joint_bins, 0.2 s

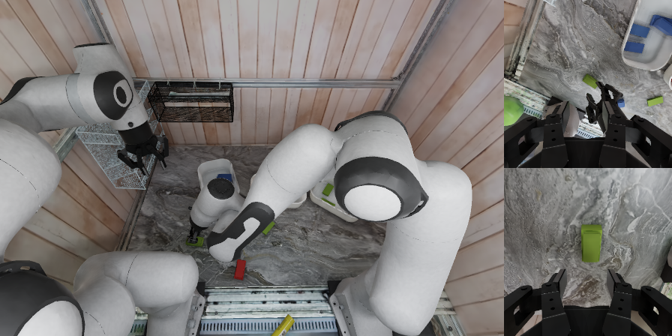R joints 45 23 22 -134 -3 178 118, 215 269 98, 4 42 -91, -99 10 0, 48. L joints -1 -39 9 -142 1 94 -68, 299 345 365, -17 -9 -98, 49 -87 0, 40. Camera -125 58 879, 63 -1 -77, -1 -100 0

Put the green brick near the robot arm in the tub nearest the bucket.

137 135 120 128 128 139 130 146 128 128 128 128 128 128 128 121
